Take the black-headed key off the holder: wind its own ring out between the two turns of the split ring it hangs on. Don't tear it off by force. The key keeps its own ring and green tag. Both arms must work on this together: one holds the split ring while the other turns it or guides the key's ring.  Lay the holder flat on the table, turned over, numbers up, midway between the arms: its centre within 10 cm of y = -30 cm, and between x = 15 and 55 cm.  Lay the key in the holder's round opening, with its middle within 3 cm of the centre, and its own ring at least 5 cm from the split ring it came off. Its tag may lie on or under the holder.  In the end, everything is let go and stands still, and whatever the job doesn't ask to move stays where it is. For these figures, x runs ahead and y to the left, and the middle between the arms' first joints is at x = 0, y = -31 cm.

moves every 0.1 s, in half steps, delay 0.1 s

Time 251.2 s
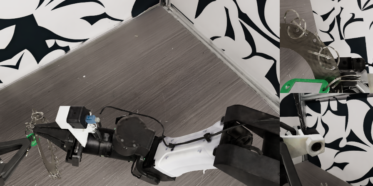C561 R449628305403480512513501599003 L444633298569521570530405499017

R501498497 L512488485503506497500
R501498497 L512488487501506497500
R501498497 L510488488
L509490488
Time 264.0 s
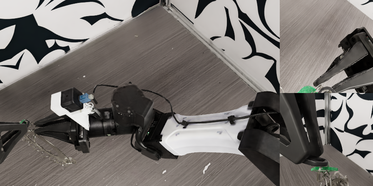C561 R449627305401495488488501599012 L446618301553556564585461464017

hold
hold
hold
hold
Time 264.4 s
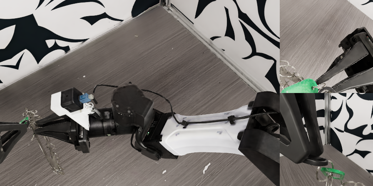C561 R449627305401495488488501599012 L445618301553556564585461464017

hold
hold
hold
hold
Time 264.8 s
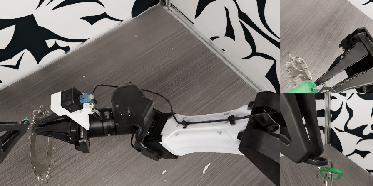C561 R449627305401495488488501599012 L445618301553556564585461464017

hold
hold
hold
hold
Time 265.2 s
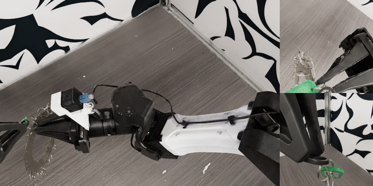C561 R449627305401495488488501599012 L445618301553556564585462464017

hold
hold
hold
hold
